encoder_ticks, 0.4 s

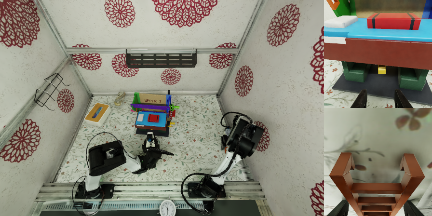R joints -36 117 77 -66 7 -27, 238 -501 14, -26 3 -97, -13 -99 0, 65. L joints -68 117 42 53 -69 -21, 288 5 92, 99 3 -12, 3 -100 0, 33. Camera -130 -64 879, 64 0 -77, -1 -100 0
1640,3381,2925,1300,2125,1745,65,1273,3375,2522,2649,1265,1812,33

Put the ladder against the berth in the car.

1640,3379,2923,1301,2125,1744,5,1273,3375,2522,2649,1265,1812,34
